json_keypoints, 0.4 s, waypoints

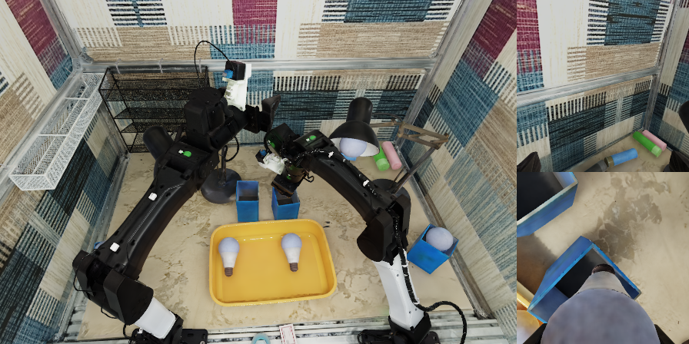R 399 -16 180, 32 7 -94, 79 -56 23, 64. L 411 70 489, 83 -56 2, -56 -83 7, 86. Camera -163 71 886, 65 0 -76, 1 -100 0
{"right": {"points": [360.1, -24.1, 293.4, 365.5, 7.8, 170.4, 432.4, -39.5, 189.9]}, "left": {"points": [311.5, 137.1, 486.7, 381.9, 26.7, 493.2, 440.6, 114.2, 485.5]}}

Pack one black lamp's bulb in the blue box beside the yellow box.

{"right": {"points": [372.6, -21.8, 269.0, 366.1, 1.9, 145.7, 428.2, -37.7, 157.4]}, "left": {"points": [312.1, 138.9, 487.3, 381.2, 27.6, 493.9, 440.9, 114.4, 485.2]}}
